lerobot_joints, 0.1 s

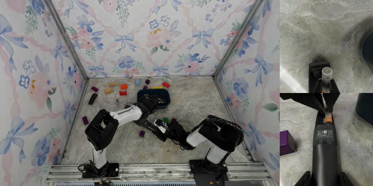R joints 48 99 17 53 -6 -4, 227 -30 18, 50 70 -51, 81 -58 0, 39. L joints -46 107 71 -43 -22 -99, 305 76 45, 38 12 -92, 76 -60 23, 12. Camera -118 68 882, 61 0 -80, -3 -100 -2
{"right_j1.pos": 48.2, "right_j2.pos": 99.4, "right_j3.pos": 16.6, "right_j4.pos": 52.8, "right_j5.pos": -5.6, "right_j6.pos": -4.1, "right_grip.pos": 41, "left_j1.pos": -46.0, "left_j2.pos": 107.2, "left_j3.pos": 71.5, "left_j4.pos": -43.3, "left_j5.pos": -21.6, "left_j6.pos": -99.2, "left_grip.pos": 12}

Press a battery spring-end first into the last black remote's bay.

{"right_j1.pos": 48.2, "right_j2.pos": 99.4, "right_j3.pos": 16.5, "right_j4.pos": 52.8, "right_j5.pos": -5.6, "right_j6.pos": -4.1, "right_grip.pos": 0, "left_j1.pos": -43.3, "left_j2.pos": 106.1, "left_j3.pos": 70.1, "left_j4.pos": -41.1, "left_j5.pos": -5.2, "left_j6.pos": -96.7, "left_grip.pos": 0}
